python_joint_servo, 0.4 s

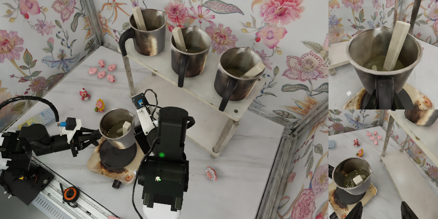R joints 23 71 87 -51 -25 -26, 288 -111 366, 52 68 -52, 84 -53 15, 49. L joints -54 45 17 16 -14 -5, 219 81 192, 76 -62 -22, -63 -78 3, 18. Camera 51 -301 880, 47 28 -84, 51 -86 0
right.servo_j([0.399, 1.232, 1.522, -0.888, -0.432, -0.462])
right.gripper.move(0.049)
left.servo_j([-0.938, 0.794, 0.291, 0.282, -0.238, -0.086])
left.gripper.move(0.018)

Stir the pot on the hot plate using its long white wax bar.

right.servo_j([0.401, 1.341, 1.522, -1.112, -0.606, -0.757])
right.gripper.move(0.050)
left.servo_j([-1.150, 0.727, 0.189, 0.178, -0.455, -0.165])
left.gripper.move(0.000)
